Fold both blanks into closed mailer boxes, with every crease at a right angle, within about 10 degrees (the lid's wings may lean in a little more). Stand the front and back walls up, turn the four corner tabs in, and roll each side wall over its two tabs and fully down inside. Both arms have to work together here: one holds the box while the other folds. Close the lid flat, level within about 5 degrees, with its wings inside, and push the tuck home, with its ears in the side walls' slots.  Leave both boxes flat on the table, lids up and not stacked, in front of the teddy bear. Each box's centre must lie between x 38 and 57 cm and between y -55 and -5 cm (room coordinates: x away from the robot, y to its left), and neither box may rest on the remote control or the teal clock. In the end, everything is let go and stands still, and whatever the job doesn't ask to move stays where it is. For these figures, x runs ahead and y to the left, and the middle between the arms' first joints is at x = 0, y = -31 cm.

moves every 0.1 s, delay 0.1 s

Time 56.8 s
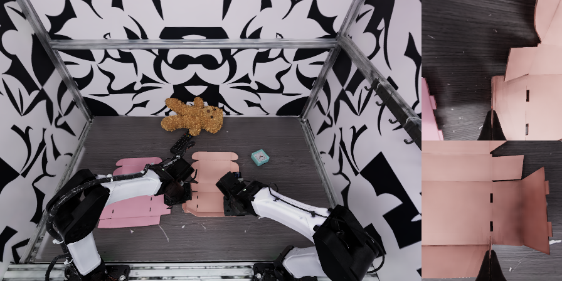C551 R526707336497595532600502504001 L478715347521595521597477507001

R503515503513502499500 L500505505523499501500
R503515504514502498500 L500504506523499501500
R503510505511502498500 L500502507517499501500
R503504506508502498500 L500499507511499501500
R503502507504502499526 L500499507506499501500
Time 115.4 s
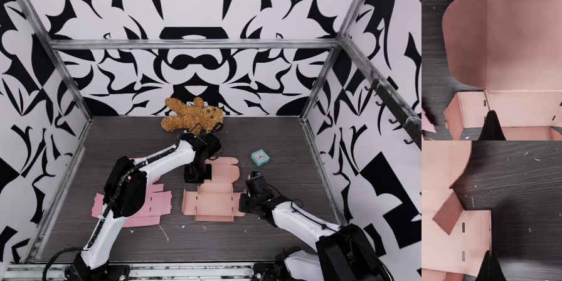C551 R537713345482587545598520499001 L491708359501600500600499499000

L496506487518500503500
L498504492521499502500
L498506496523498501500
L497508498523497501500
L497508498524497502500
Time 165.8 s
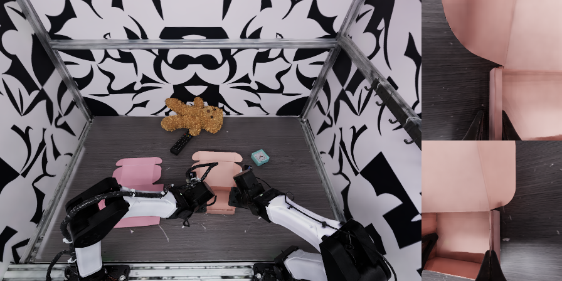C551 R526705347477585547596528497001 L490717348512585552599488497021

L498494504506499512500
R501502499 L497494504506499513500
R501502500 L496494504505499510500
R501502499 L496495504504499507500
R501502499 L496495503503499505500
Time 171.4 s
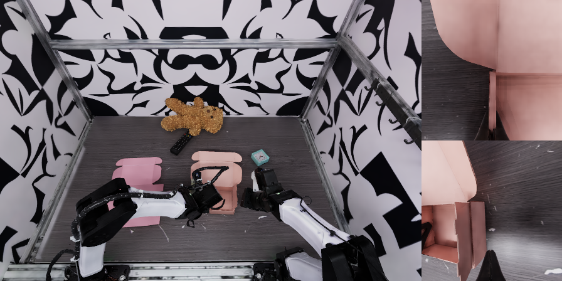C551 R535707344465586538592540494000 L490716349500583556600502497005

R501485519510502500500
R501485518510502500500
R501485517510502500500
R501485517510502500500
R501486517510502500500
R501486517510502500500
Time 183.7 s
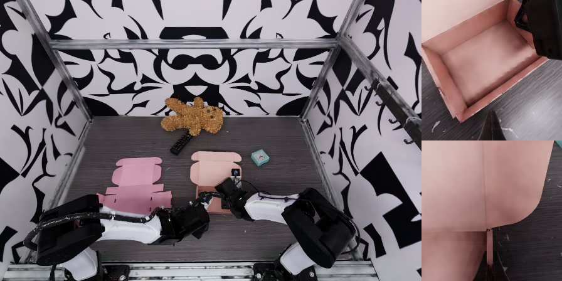C551 R526716353501582557600500498005 L496712331537576553581501442000

R500503498 L504504507
R500503498 L505503505
R500502498 L505503502
R500502499 L505502502
R500502498 L504502502
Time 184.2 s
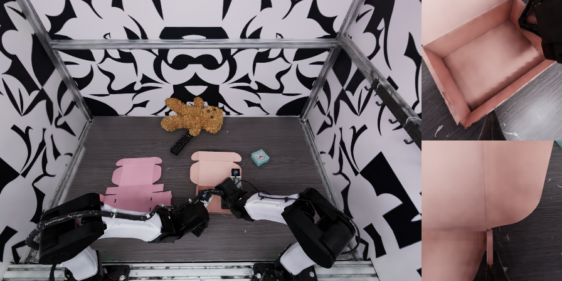C551 R526716353501582557600500498005 L496712332537577552581501441000

R500502498 L504502502
R501502498 L504502502
R500502498 L505502502
R500502498 L504502502
R501503498 L504502502
R501502498 L503501502
R501502498 L503501502
R501502498 L503501502
R501502498 L503501502
R501502498 L503501502
R501502498 L502501502
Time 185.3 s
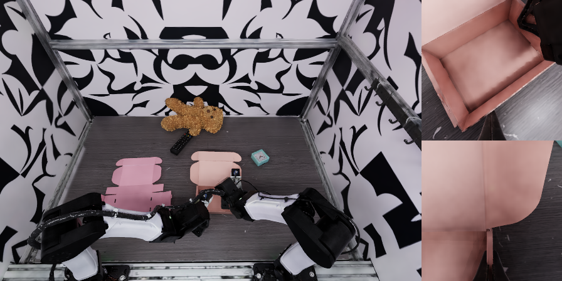C551 R526716353501582557600500498005 L497713332537577552581501441000

R501502498 L501500502
R501502498
R501502498
R501502498
R501502498
R501502498
R501502498
R501502498
R502502499
R502502499
R502502499 L499500502
R501502498 L499499503
R501502498 L499499503
R501502498 L498499504
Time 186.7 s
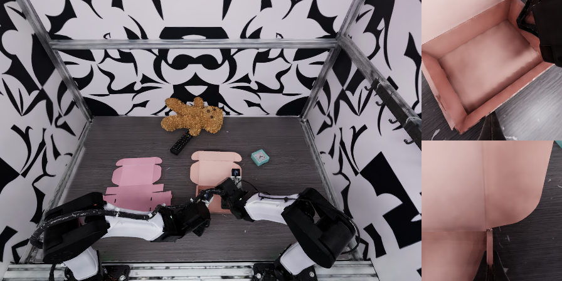C551 R526716353501582558600501497005 L497713332537577552580501441000

R501502498 L498499504
R501502498 L498499504
R501502498 L498499503
R501502498 L498499503
R501502498 L498499503
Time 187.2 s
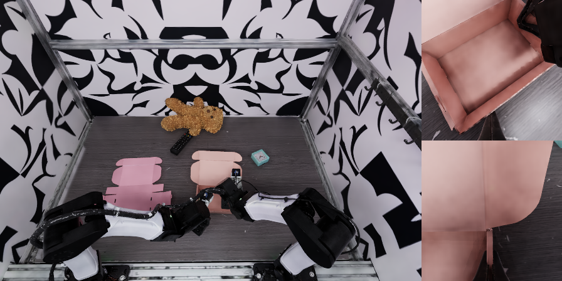C551 R526716353501581558600501496005 L497713333537577551580501440000

R500502498 L498499503
R500502498 L498499503
R500502498 L498499503
R501502498 L498499502
R501502498 L498499502
R501502498 L499499502
R500502498 L499499502
R500502498 L498499502
R501502498 L498499502
R501502498 L499499502
R501502498 L499499502
R500502498 L499499502
R500502498 L499499502
R500502498 L499499502
R501502498 L499499502
R501502498 L499499502
R501502498 L499499501
R501502498 L499499501
R500502498 L499499501
R500502498 L499499501
R500502498 L499499501
R501501498 L499499498
R501501498 L498499495
R501501498499498499514 L498499492
R500501498499498499510 L498499489501500500500
R500500501498499499507 L498500489
R497493511 L498502486498502500500
R495487518502503502500 L499504484496504500500
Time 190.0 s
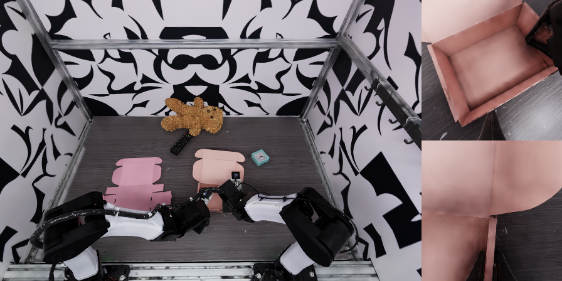C551 R527719350502585553600497500014 L496712335535575556582504444000

R495487520501503503500 L499504483496504500500
R495486522501503503500 L500504483496504500500
R495485522502503503500 L500504483496504500500
R494485519503503503500 L500504483495504500500
R494485517505503503500 L500504483495505500500
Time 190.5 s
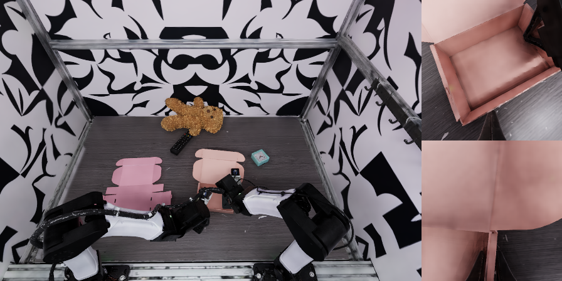C551 R527719353503587548600497500014 L496712335535574557583504444000

R494485516506503503486 L500504482495505500500
R494485516506503504486 L500504482495505500500
R495486515506503503494 L500504483495504500500
R496488511505502502495 L499504485496504500500
R495488511505502502495 L498504485496504500500
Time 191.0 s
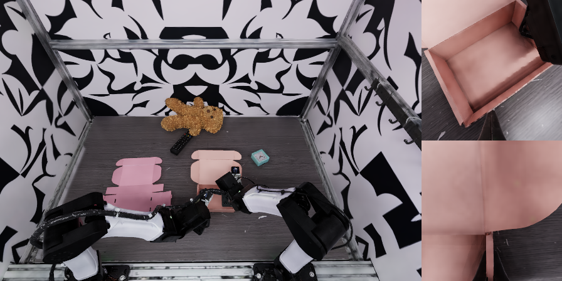C551 R526718354502587549600498499005 L497712334536575556582504443000

R496488511505502502495 L499504485496504500500
R496488511505502502496 L499504485496504500500
R496488511505502502496 L499504485496504500500
R495489511505502502496 L499504485496504500500
R495490511505502502496 L499504485496504500500
R496490511505502502496 L499504487496504500500
R496490511505502502496 L499503489496504500500
R496490511505502502496 L499503492496503500500
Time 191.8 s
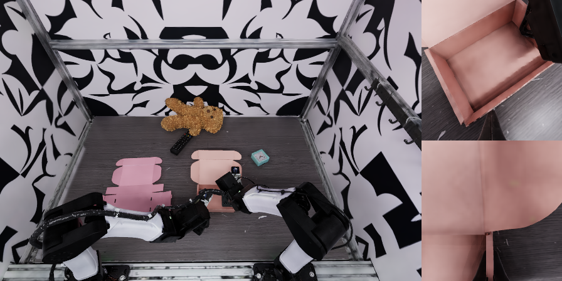C551 R526718354502587549600498499005 L496712334536575556582504443000

R495490511505502502496 L501502493496503500500
R495490511505502502496 L501502495496503500500
R496490511504502502496 L501502496496504500500
R496490511504502502496 L501502497496504500500
R496491510504502502496 L502501498496504500500
R496492509504502502496 L503501497497504500500
R496492508504501502496 L503501496497504500500
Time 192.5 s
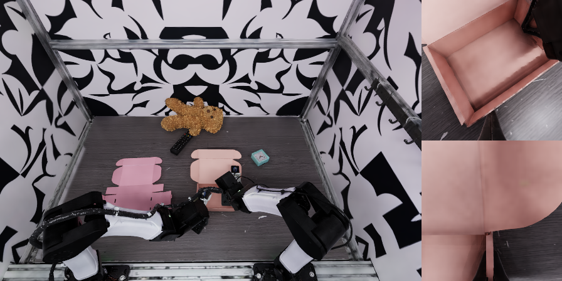C551 R526718355503587550600498498005 L495712335536575555582503443000

R496492508504501502496 L503500495497503500500
R496492508504501502496 L503500495497503500500
R496492508503501502496 L503500495497503500500
R496492508503501502496 L503500495497503500500
R497493508503501502496 L503500495497503500500
R497493507503501502496 L504500495497503500500
R497493507503501502496 L504500494497503500500
R497493507503501502496 L504500495498503500500
R497493507503501502496 L504500495498503500500
R497493507503501502496 L504500495498503500500
R497493507503501502496 L504500495498503500500
R497493507503501502496 L504500495498503500500
R497494506503501501496 L504500495498503500500
R498496505 L503501495498503500500
R499497504 L501501495
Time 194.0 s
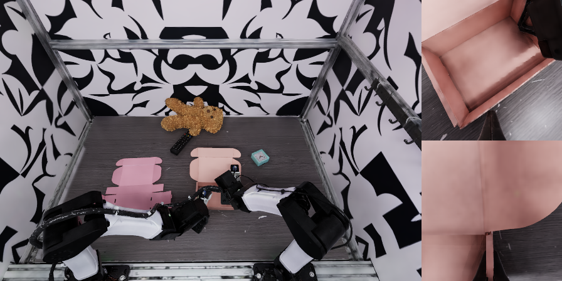C551 R525717356502586551600499498005 L496712335537576554581501441000

R500498503 L500501496
R500498503 L500501497
R500498502 L499501498
R500498502 L499501498
R500498502 L499500498
R500498502 L499500498
R500498502 L499500498
R500498502 L499500498
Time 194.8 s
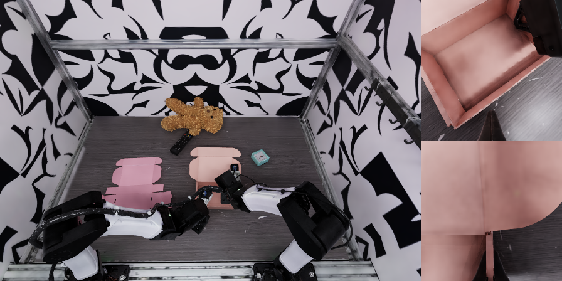C551 R525717356502586552600499498005 L496712334538576553580501440000

R501498502
hold
hold
hold
R500500500 L493487495
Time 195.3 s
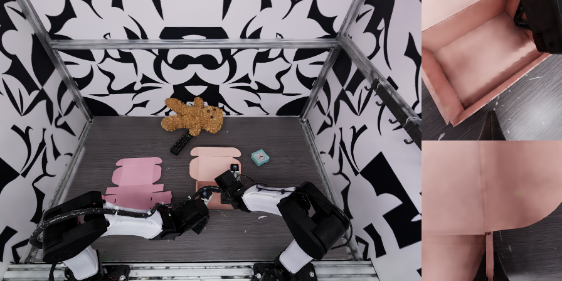C551 R525716357502585552600499498005 L496712334538576552580501440000

R500501500 L487475491
R500502499499501501496 L482467488
R500503498 L476471499497498499540
R500504497 L471482510494498499540
R500504497 L470491518492498498538
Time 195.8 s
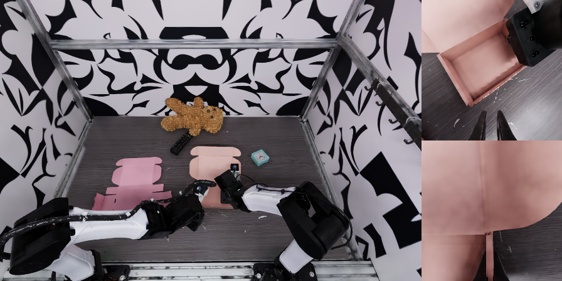C551 R525716357502585553600499498005 L492697334542573553581496441040

R500505496 L470491522491499497513
R500506496498500500496 L475487520491501495507
R501507496 L479485518491503494500
R501508495497500500496 L484486523492503493500
R501509494497500500496 L489487529492504491500
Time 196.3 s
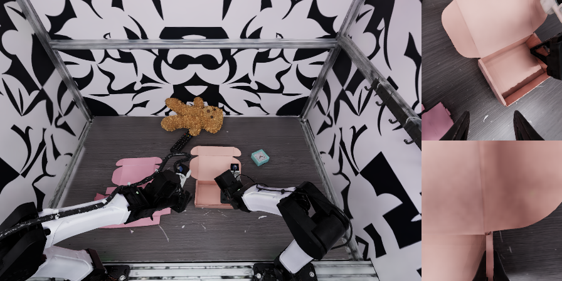C551 R525716357502585553600500497005 L479691346544575549584485448052

R501510494496500500496 L492489531493504491500
R501510493496500500496 L493492533493504490500
R501511493496500500496 L494496533492505491500
R501512493496500500496 L494498532491505491500
R501511493496500500496 L502497535491505490500
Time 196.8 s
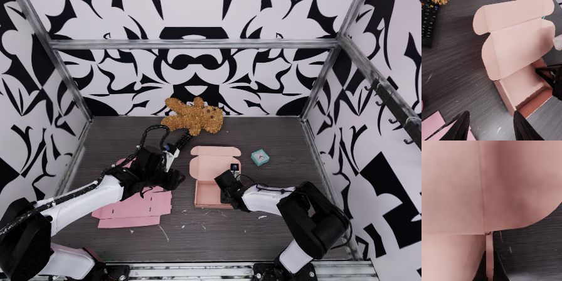C551 R525716357502585553600500497005 L472686362552573545583472452052

R501511493496500500496 L509497533491504489500
R501510493496500500496 L514500527492504490500
R501510493496500500496 L518503519493504491500
R501510493496500500496 L520505514493503492500
R501510493496500500496 L521505512494502493500
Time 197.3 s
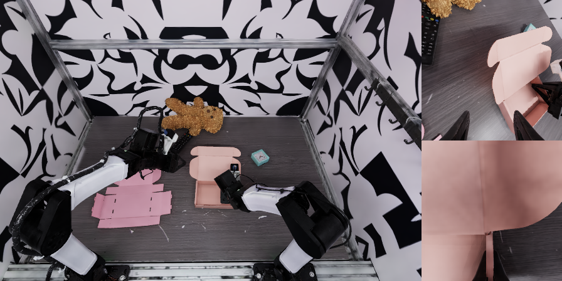C551 R525717357502585553600500497005 L475684373560570540578460452052

R501510493496500500496 L519505511494501494500
R501509493496500500496 L517505509495500494500
R501506494 L515504509496500495500
R501504495 L515505508496500495500
R502503496 L516504509497500495500
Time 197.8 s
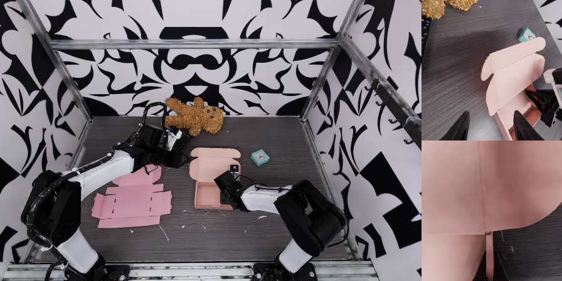C551 R525718356501586551600500497005 L478684376562569537577455454052

R502503496 L516504508497501495500
R502503496 L516504508497501495500
R502503496 L513503507498501496500
R502503496 L511503505499501496500
R502503496 L510504503499501497500
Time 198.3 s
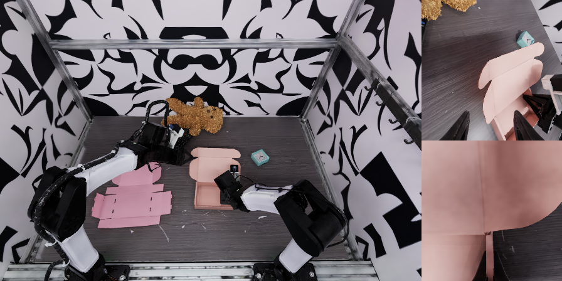C551 R525718356501586550600500497005 L480684378563568537576453456052

R502503496 L510504503499501497500
R502503496 L509504503499501497500
R501502497 L509504503499501497500
L509504503
L508504503
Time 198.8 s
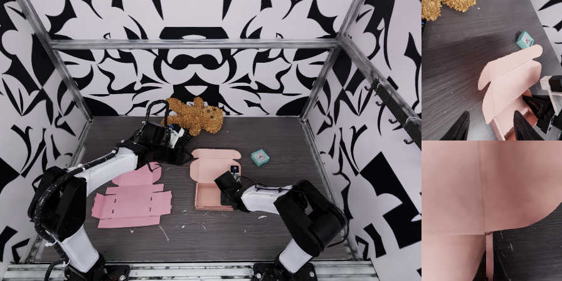C551 R525719355502587550600500497005 L480684378564568536576452456052

L508504503
L508504503
L508505503
L508505503
L507504502
L507503502
L506503502
L506503502
L506503502
L506503502
L506503502
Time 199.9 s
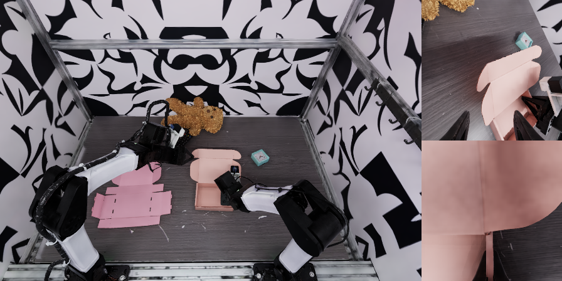C551 R525719355502587549600500497005 L481685378565567536575451456052

L505503501
L504501501
L502498501
L501498501
hold
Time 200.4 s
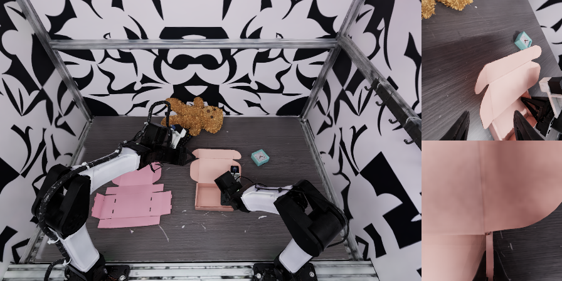C551 R525719355502587549600500497005 L482685379565567535575450456052

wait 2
L501505505498501500500
L502510510496501500500
L502515514495502501500
L500519512493502502500
L498520511492502502500
L496519510492502502500
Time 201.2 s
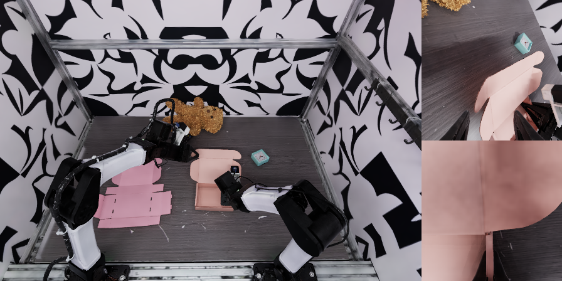C551 R525719355502587549600500497005 L486689384567567531573448456052

L495515505494502502500
L494511499496502502500
L494507495497502502500
L494505496498502502500
L500504496498501502500
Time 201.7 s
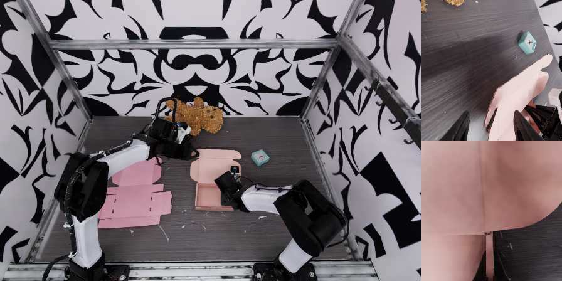C551 R525719355502587549600500497005 L486692386567568528573446458052

L507503496
L512504495
L513506495498500502500
L511507495497499503500
L503507498498498503500
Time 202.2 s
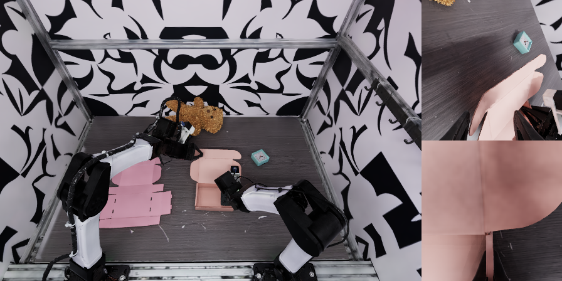C551 R525719355502587549600500497005 L491691385569568526571445456052

L497506501499497503500
L496505500499495507500
L497504499499492511500
L498503497499490514500
L498503496499489515500
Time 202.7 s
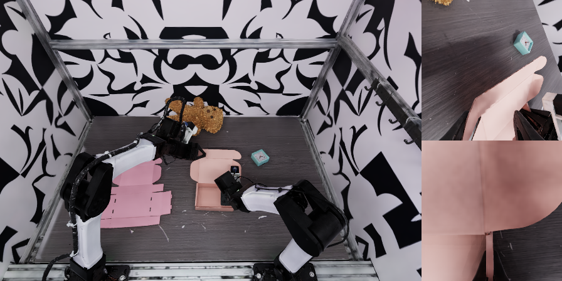C551 R525719355502587549600500497005 L494690385565571529575449458052

L493506497498491513500
L489506499498492510500
L488507499498491511482
L489508499499489514482
L490507499499488516490
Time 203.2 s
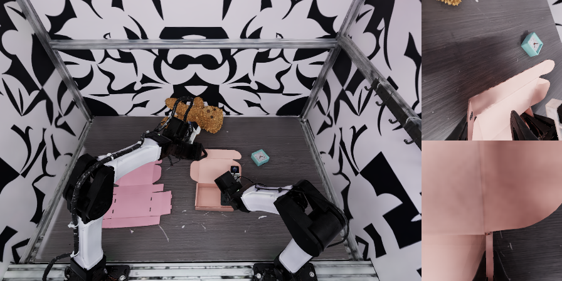C551 R526719355502587549600499497005 L494690385554577534583457465035

L492507499499488517500
L491509500499487518500
L489510499499486519500
L486511499499486520500
L483511498499485521500
